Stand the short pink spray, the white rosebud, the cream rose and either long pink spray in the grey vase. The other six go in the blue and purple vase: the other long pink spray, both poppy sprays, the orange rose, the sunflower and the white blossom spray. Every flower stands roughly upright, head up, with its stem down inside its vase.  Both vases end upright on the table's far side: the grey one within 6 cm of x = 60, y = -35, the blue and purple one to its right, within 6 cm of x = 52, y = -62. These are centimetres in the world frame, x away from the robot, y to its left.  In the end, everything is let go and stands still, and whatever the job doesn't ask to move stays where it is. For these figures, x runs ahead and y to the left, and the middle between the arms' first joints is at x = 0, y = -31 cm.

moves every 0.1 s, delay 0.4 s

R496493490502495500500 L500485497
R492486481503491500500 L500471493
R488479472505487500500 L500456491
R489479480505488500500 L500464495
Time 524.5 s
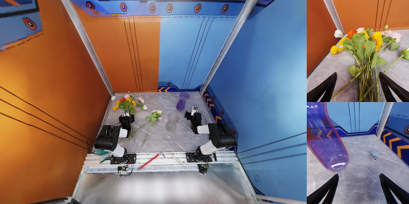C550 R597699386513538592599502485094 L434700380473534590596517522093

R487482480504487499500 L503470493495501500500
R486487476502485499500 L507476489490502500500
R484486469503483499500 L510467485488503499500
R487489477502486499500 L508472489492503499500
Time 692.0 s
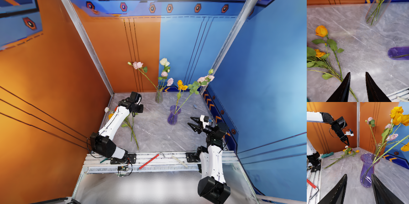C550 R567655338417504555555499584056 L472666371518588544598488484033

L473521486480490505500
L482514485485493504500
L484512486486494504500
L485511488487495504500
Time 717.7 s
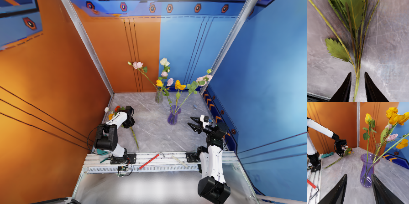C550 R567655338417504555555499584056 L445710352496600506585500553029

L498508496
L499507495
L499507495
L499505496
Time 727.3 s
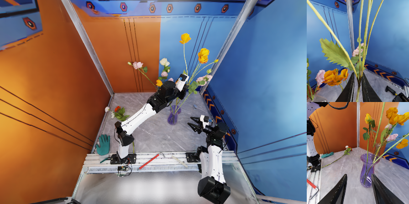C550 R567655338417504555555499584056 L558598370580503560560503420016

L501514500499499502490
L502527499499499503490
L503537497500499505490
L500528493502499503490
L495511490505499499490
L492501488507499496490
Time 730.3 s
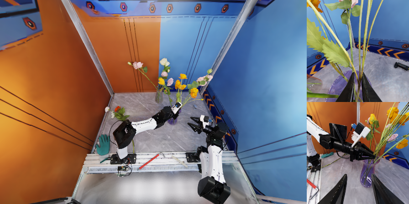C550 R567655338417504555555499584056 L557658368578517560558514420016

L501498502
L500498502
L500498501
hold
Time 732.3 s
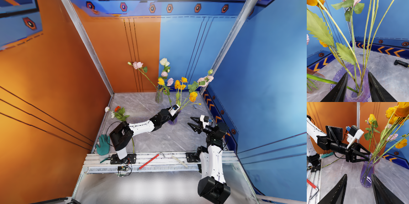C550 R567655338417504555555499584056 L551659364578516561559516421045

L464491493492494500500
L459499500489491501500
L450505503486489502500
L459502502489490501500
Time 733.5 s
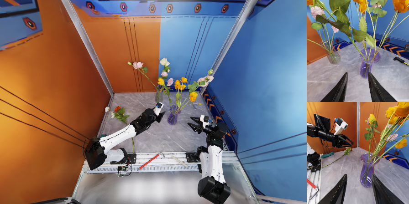C550 R567655338417504555555499584056 L519651359565529570573501432045

L453505497482487500500
L462501496485489500500
L462499495485488499500
L460501495483487499500
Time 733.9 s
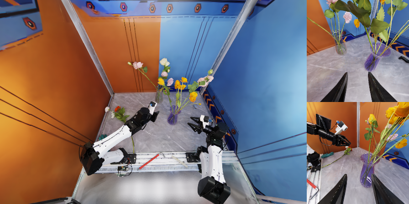C550 R567655338417504555555499584056 L506654360556540573581495441045

L467498495487490499500
L466500494486489499496
L465503493484488499500
L459504494481485499495
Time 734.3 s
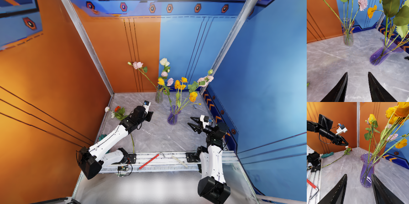C550 R567655338417504555555499584056 L494658361545552573588488454045

L458506495480483499500
L460512493478483500500
L462516492476483500500
L462516491476483500495
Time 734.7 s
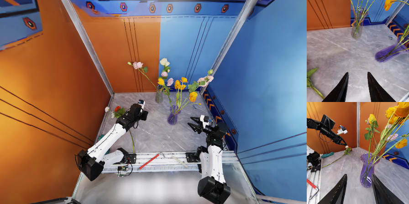C550 R567655338417504555555499584056 L483660361535563570593483468042

L463515490477483500495
L464514489478483500495
L465514488478483500500
L465513489477483500500
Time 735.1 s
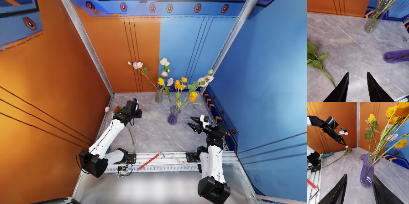C550 R567655338417504555555499584056 L471664362522576561597480490039

L465513489477483500500
L465512489477483500500
L466512487477483501500
L468511486479483501494
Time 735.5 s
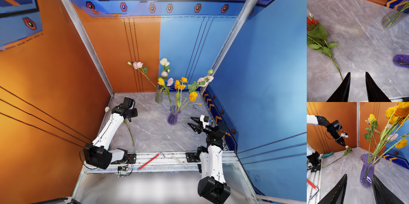C550 R567655338417504555555499584056 L459670363511588546598481512034

L472508486481485500494
L476506485483487500500
L485500487488491500500
L488499487490493500500
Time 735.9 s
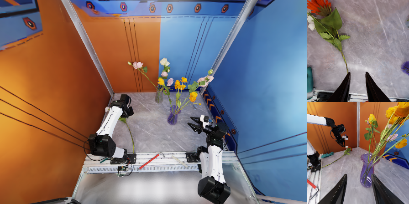C550 R567655338417504555555499584056 L448676363503596528594487533032

L489498488490493500500
L487498489490493501500
L487499490491493501500
L488498489491493501500
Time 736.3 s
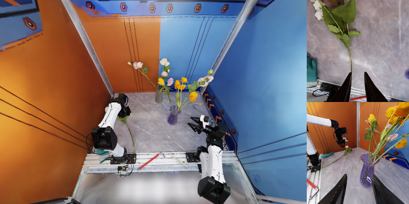C550 R567655338417504555555499584056 L442680363501599515589492544028

L488497489491493501500
L487497490491493501500
L490497489493495501500
L492496488494496501500
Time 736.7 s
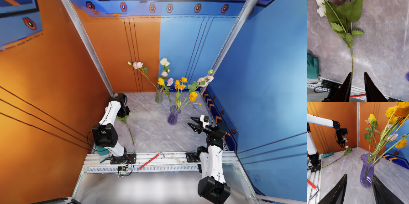C550 R567655338417504555555499584056 L439681363501600510587495549028

L495494488495497501500
L496494488495497501500
L496494489496497501500
L496494489496497501500
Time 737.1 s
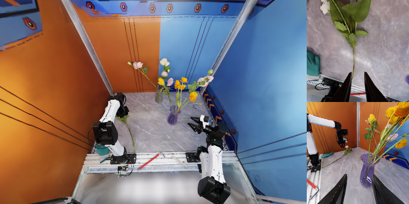C550 R567655338417504555555499584056 L437682363500600505585497552028

L496495491496498501500
L497496493497499501500
L499498495
L500500497
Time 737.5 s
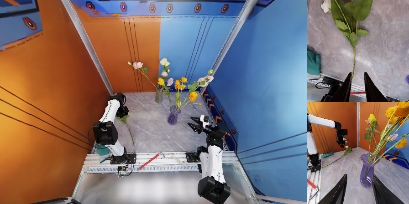C550 R567655338417504555555499584056 L437682362500600504585498553028

hold
hold
hold
hold
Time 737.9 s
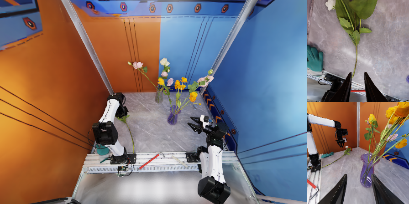C550 R567655338417504555555499584056 L436681361499600501584500555028

L492508511506500503494
L483515522511499507494
L482517523512499508500
L479517527514499509500
L479514530516500509500
L478513530517501509500
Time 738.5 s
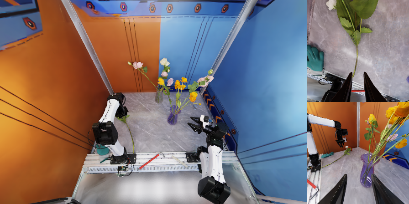C550 R567655338417504555555499584056 L435681361498600502584501555024

L484507524514501508500
L486504522513501507493
L488501520512501506493
L488503517511501506500
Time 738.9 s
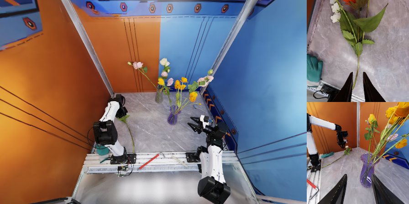C550 R567655338417504555555499584056 L429688367490599511582502557023

L489502515510501505500
L491501513509501505500
L492500512509501505500
L492500511508501504500
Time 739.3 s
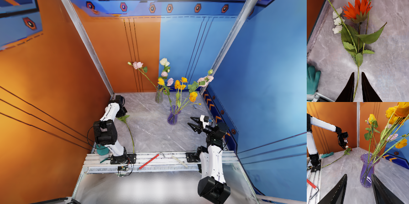C550 R567655338417504555555499584056 L426692372485597519582502557017

L492500511508501504500
L492498510507501504500
L494498508506501503500
L496498505505502503500
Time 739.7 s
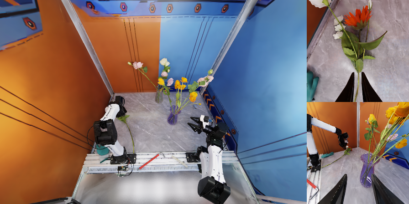C550 R567655338417504555555499584056 L423694375481595524582501558017

L497498503504502502500
L498498502503501502500
L498497502503501501500
L498496502503501501500
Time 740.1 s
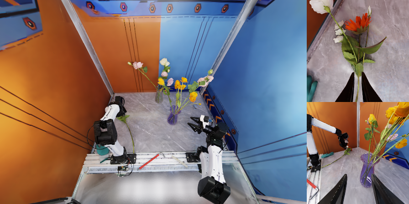C550 R567655338417504555555499584056 L422694377479594528582501558017

L498497502503501501500
L499497501
L499497501
hold
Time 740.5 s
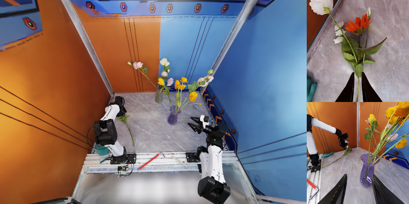C550 R567655338417504555555499584056 L422695378479593529582501557017

hold
hold
hold
L495509511500501500500
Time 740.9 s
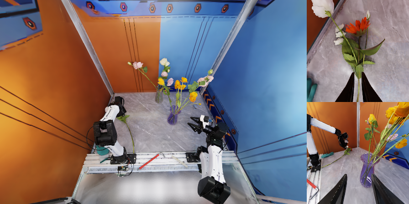C550 R567655338417504555555499584056 L421694378478592531582500557017

L489517522500503500500
L490517522499503500500
L492525523499503499500
L496524522501503499500
L496524522502502499500
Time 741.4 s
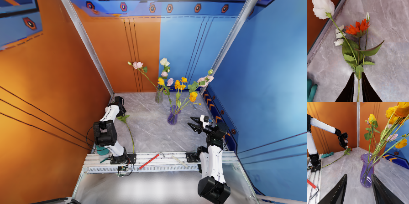C550 R567655338417504555555499584056 L420694379478592532583500556017

L498520517
L499521513
L500521511
L500522509
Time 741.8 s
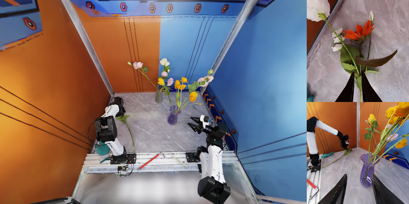C550 R567655338417504555555499584056 L417701383477592531583502555017

L500523507498501497500
L501522505498501497500
L501521505498501497500
L502521504498502497500
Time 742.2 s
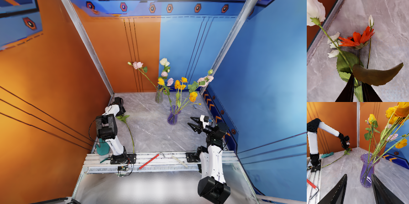C550 R567655338417504555555499584056 L415704387476591533583502555017

L502522504498502497500
L503521503498501497500
L503518502497501497500
L504515501497501498500
